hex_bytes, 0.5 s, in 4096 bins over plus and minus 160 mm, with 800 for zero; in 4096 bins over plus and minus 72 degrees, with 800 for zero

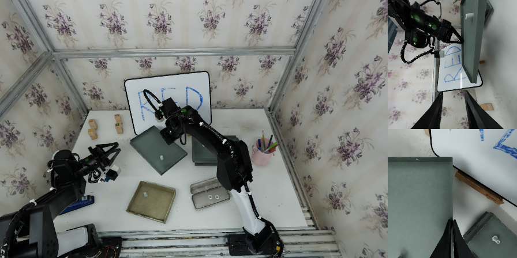R -110 704 551, -33 89 31, 71 2 70, 2. L -310 653 457, 71 5 70, -6 100 -2, 34. Camera 863, 0 76 65, 100 0 0

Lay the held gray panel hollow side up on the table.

81D776B019077EB605FFF59481863473461C7BCA12
